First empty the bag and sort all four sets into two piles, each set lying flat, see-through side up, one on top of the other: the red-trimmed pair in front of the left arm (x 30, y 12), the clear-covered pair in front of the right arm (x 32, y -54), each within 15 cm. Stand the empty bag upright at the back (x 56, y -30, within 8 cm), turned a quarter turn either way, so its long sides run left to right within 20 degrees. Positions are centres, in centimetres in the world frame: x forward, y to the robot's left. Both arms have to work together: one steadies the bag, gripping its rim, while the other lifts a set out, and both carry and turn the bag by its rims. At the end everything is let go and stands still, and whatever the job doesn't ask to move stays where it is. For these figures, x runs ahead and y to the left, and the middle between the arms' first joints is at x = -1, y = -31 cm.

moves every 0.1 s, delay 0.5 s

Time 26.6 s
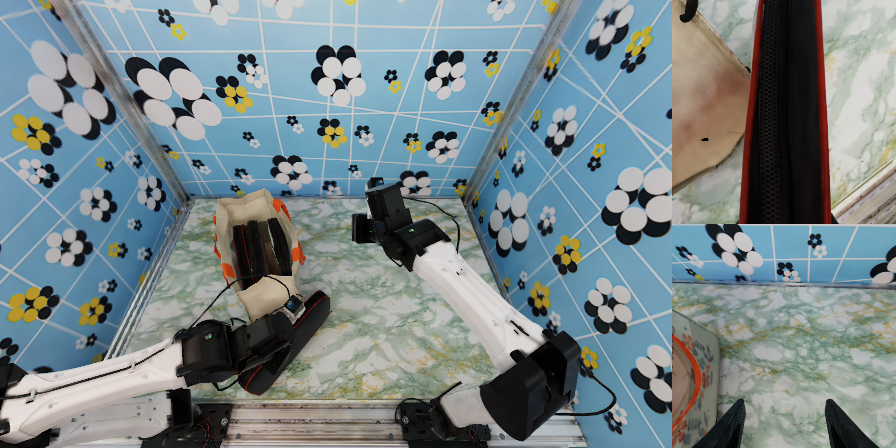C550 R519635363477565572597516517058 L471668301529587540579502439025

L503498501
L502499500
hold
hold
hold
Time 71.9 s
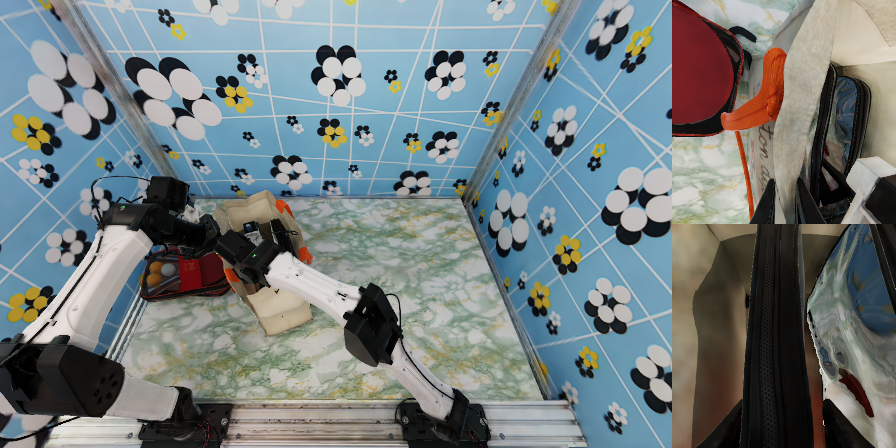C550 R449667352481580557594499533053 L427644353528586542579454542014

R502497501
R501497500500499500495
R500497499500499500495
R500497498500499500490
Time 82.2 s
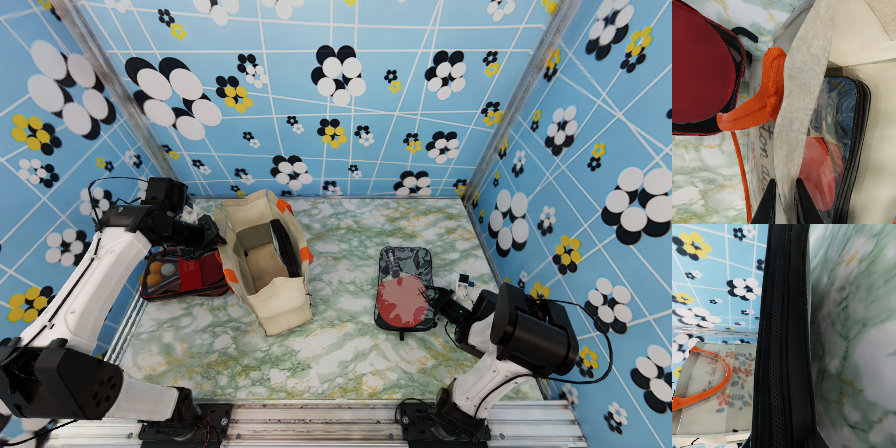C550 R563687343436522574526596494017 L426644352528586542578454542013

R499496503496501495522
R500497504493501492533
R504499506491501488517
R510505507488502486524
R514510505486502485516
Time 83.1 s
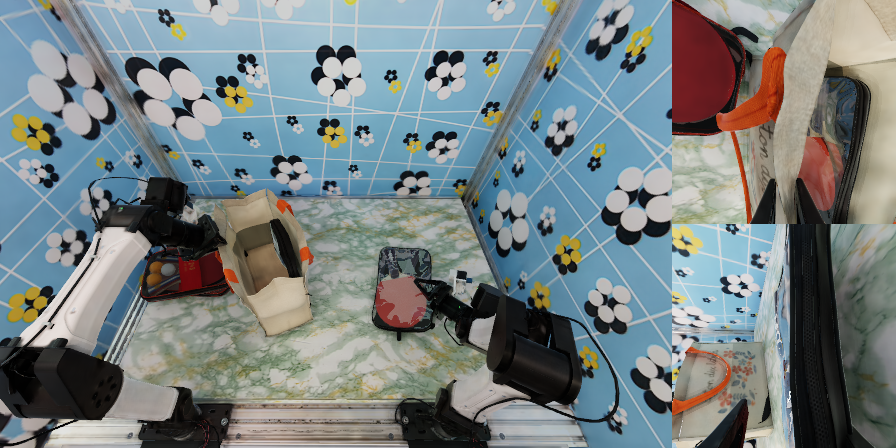C550 R561684344436529571529595488058 L426644352528586542578454542013

R538505491497501494500
R536505491498499496500
R524499492499495496500
R515494492499493495500
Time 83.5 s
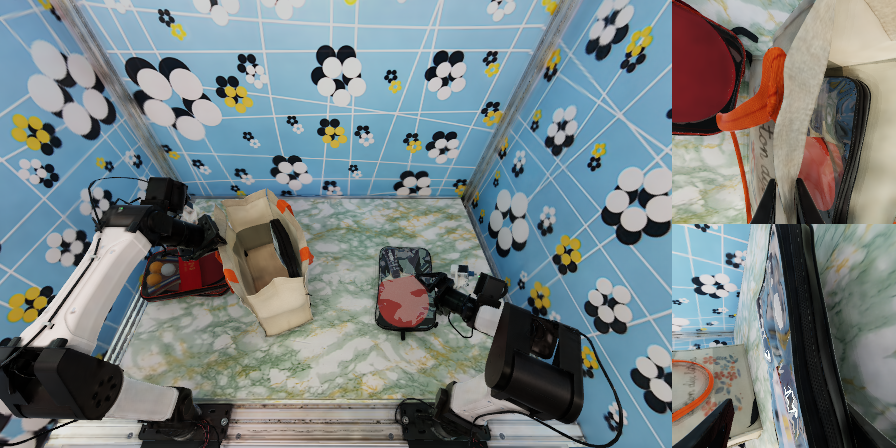C550 R565685345440544567539589477075 L426644352528586542578454542013

R492478495499489491495
R475465497500486488495
R457453499501485484493
R450449501501485481500
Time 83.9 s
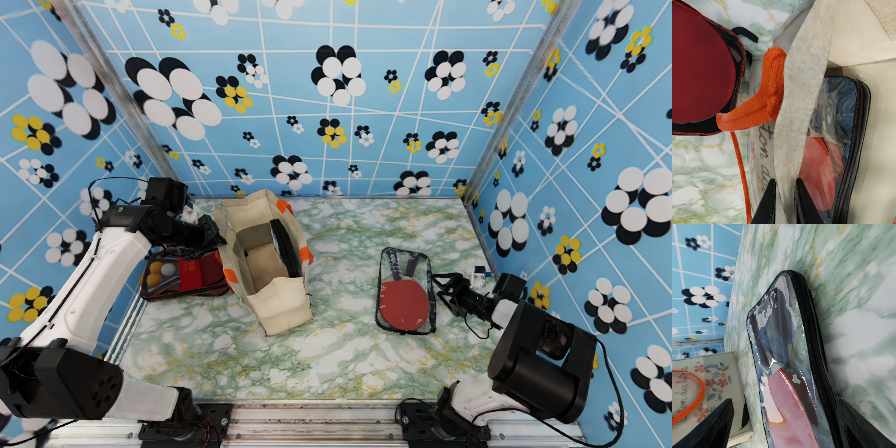C550 R577685344445549568543586473075 L426644352528586542578454542013

R448453501500488481494
R451458502498491482500
R452462502498494482494
R453462503500496482500
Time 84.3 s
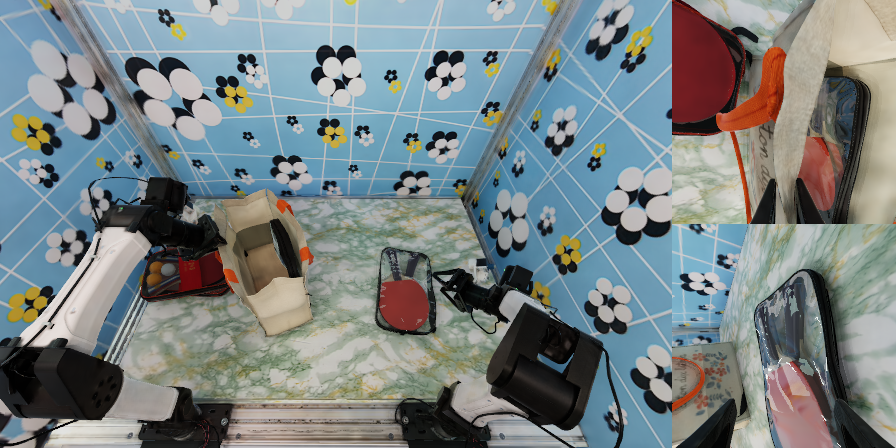C550 R576679344442551564549584477071 L426644352528586542578454542013

R453461504502497481500
R455460505504499481500
R455460507505500481500
R455462508506501482500
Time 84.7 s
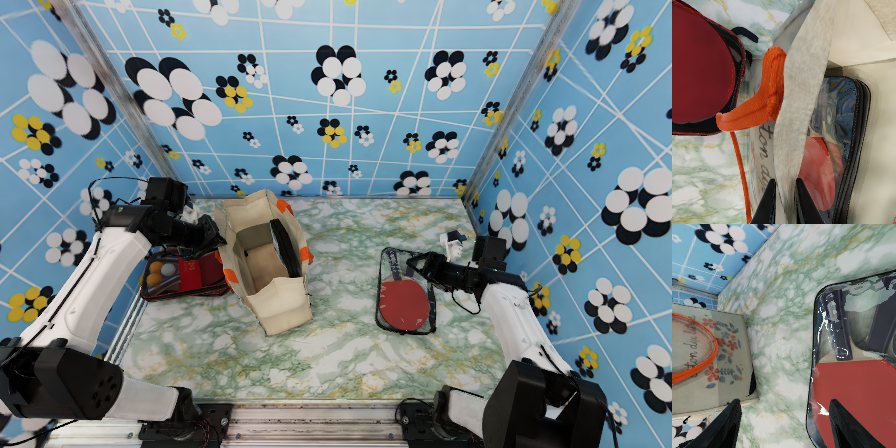C550 R552658345438557554568574500063 L426644352528586542578454542013

R455467510507502481500
R454470511508503481500
R454471511509504481500
R453470513511504481500
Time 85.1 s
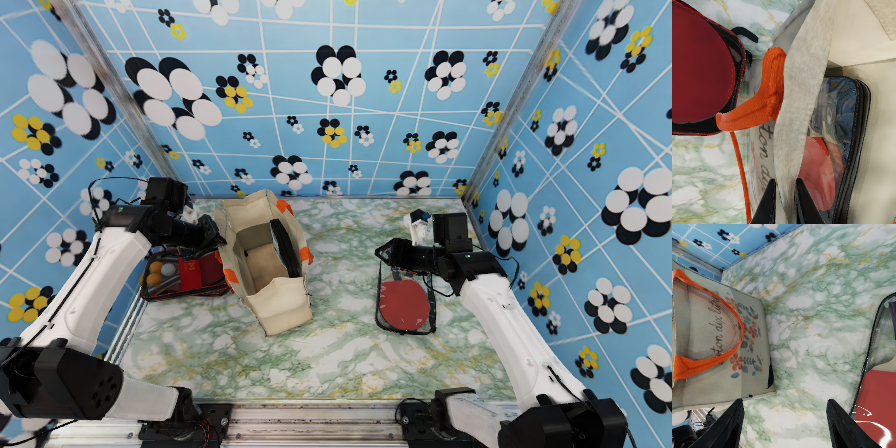C550 R529643344440562550577563515060 L426644352528586542578454542013

R454474514512504481500
R455478514513504481500
R459486514512505481500
R462491514512505481500
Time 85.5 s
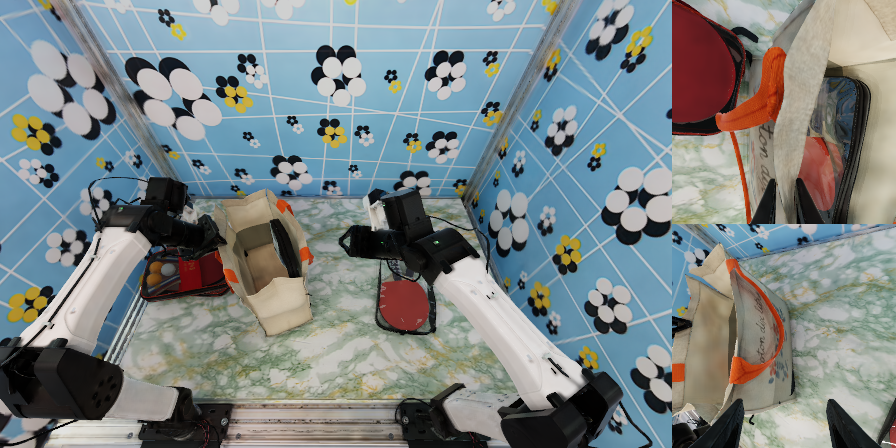C550 R507628343443565550582550528060 L426644352528586542578454542013

R467501516511505480500
R470510518510504479500
R477527521506503478500
R482541523503503477500
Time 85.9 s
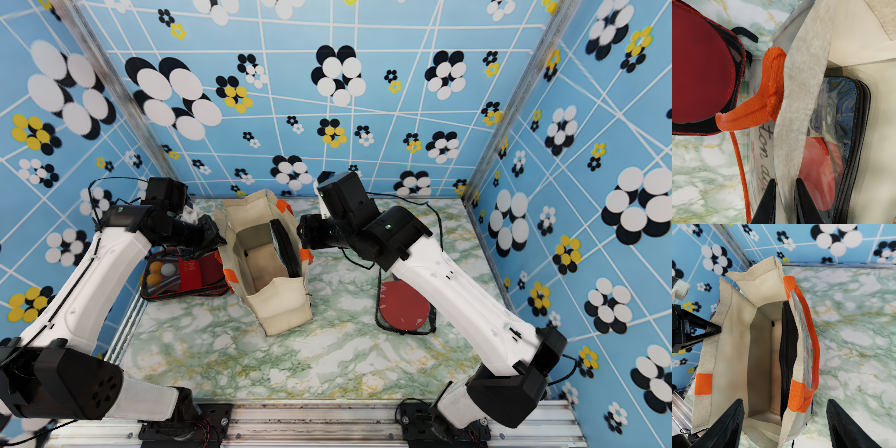C550 R485617343447564555584537539060 L426644352528586542578454542013

R494551523499503477500
R501553522497503479500
R508545518497503482500
R511535517498503485500
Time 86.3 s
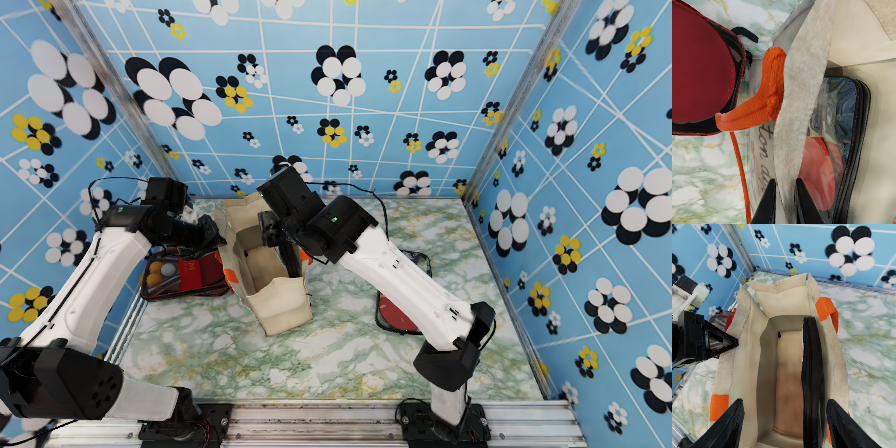C550 R467614345452564560587524544060 L426644352528586542578454542013

R512520515500503489500
R511512514502503492500
R511508513503502493500
R511508513503502493500
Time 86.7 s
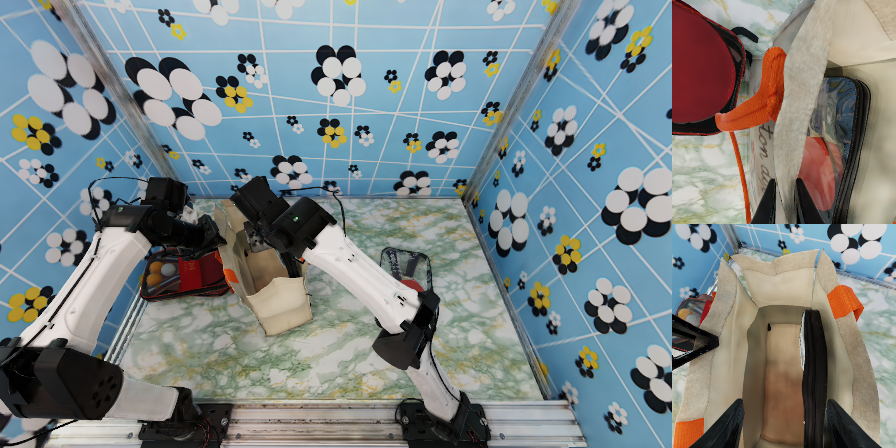C550 R460628349463573557589512544060 L426644352528586542578454542013

R511507513503503493500
R511505513503503494500
R510505512503503495500
R507506508502502495500
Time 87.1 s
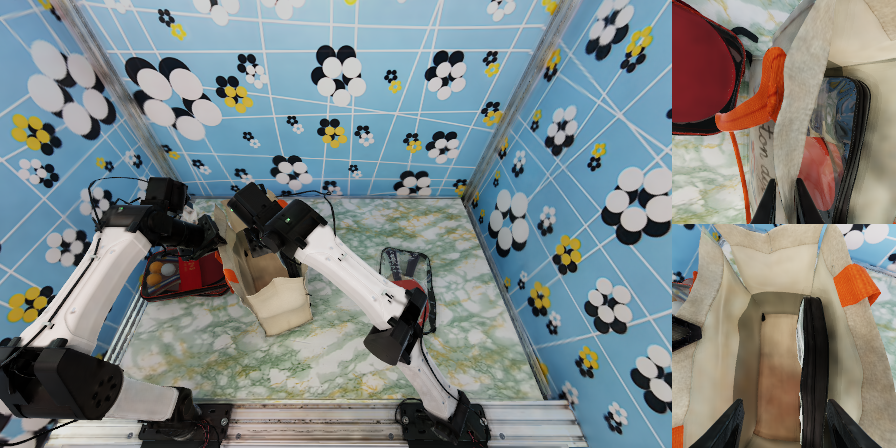C550 R460633349467577554590508544060 L426644352528586542578454542013

R503506504501501497500
R500504501
R499503499
R498502499
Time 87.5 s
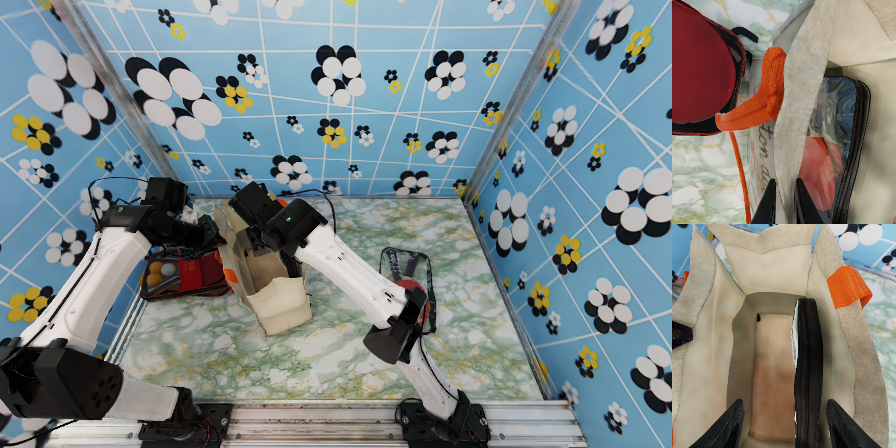C550 R462633351469577556590505543060 L426644352528586542578454542013

R498501499
hold
hold
R499508502499502499500
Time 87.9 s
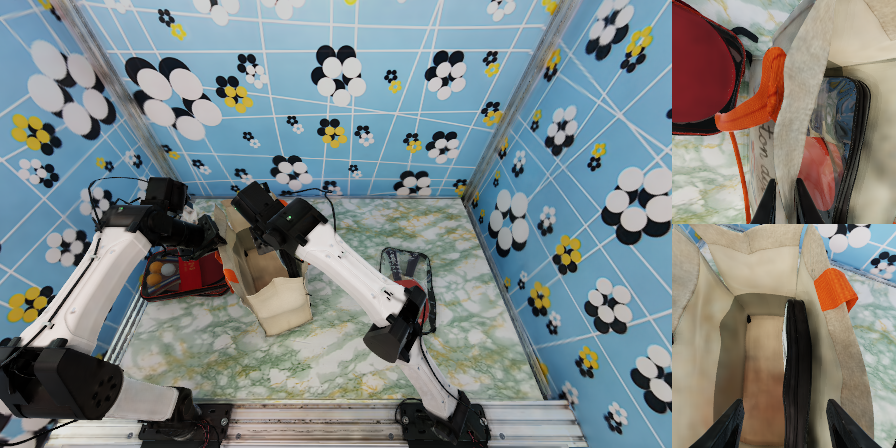C550 R463634352472577558591501542060 L426644352528586542578454542013

R499517504497504498500
R499527506497504498500
R498533506497504498500
R499534505499503500500
R499521506502503505500
R501512509505502508500
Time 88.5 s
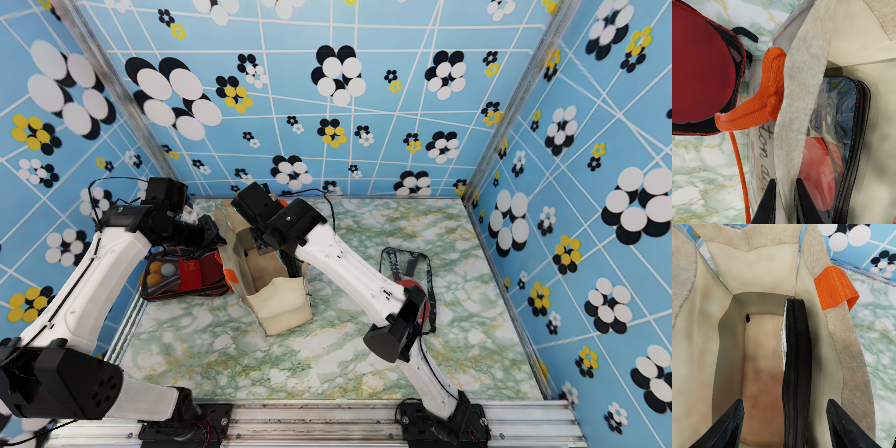C550 R463635353473578557591501541060 L426644352528586542578454542013

R502505513507502510500
R502502515507502511500
R500502514506502510500
R497499512505501508500
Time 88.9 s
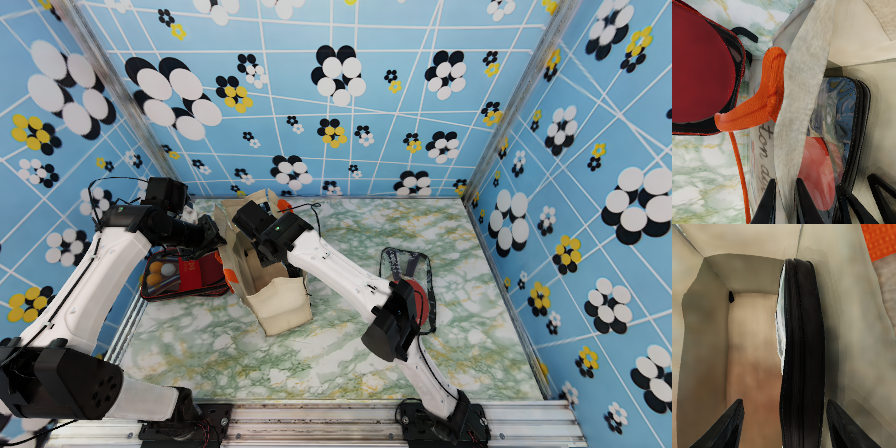C550 R463654353482584552591494540060 L426644352528586542578454542013

R497496509504500507500
R499493507503500506486
R501494506502500504486
R502494505501500503492
